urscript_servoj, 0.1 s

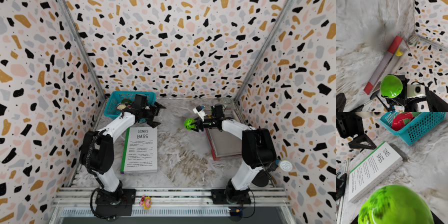R joints 8 102 63 -13 -63 -15, 368 -100 148, 14 92 -36, 78 -33 -53, 65. L joints -17 99 76 -22 36 -81, 405 74 192, 38 -73 -57, 56 -31 77, 102. Camera -136 54 862, 65 -2 -76, 0 -100 2
servoj([0.1363, 1.7838, 1.0963, -0.2307, -1.1056, -0.2598]) # right
rq_move(98) # right
servoj([-0.3038, 1.7226, 1.3189, -0.3860, 0.6196, -1.4166]) # left
rq_move(6) # left

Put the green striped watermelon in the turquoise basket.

servoj([0.1938, 1.8509, 1.0266, 0.3291, -1.1686, 0.0958]) # right
rq_move(105) # right
servoj([-0.3631, 1.6839, 1.2420, -0.2260, 0.7382, -1.5179]) # left
rq_move(3) # left
